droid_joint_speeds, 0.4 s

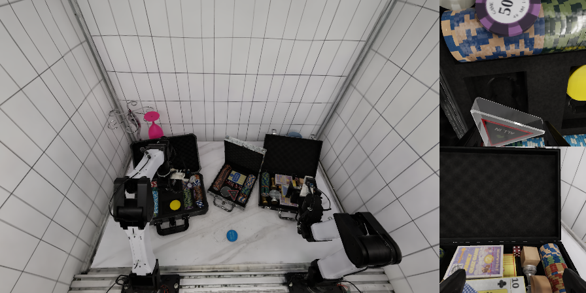R joints 2 90 13 65 15 1, 364 -337 109, 95 -24 -21, -23 -97 4, 93. L joints -2 117 96 -70 0 82, 385 295 87, -1 1 -100, -99 -10 1, 58. Camera -100 76 877, 68 -3 -73, -2 -100 2

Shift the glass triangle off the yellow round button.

[0.00, 0.00, 0.00, 0.00, 0.00, 0.00, 0.00, 0.00, 0.06, 0.00, 0.06, 0.00, 0.00, 0.47]
